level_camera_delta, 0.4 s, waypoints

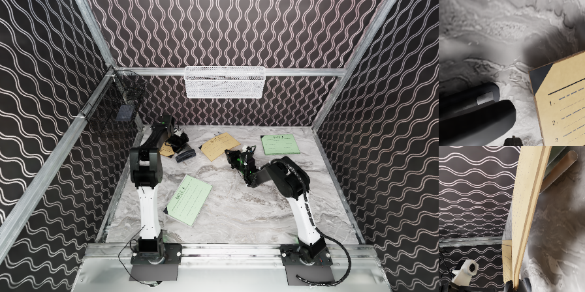R 46 813 612, -54 19 82, 15 98 -13, 3. L -163 801 629, 52 82 23, 74 -56 36, 0. Camera 879, 0 78 63, 100 0 0

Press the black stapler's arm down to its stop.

R486503506501500499497 L500499500500500500500
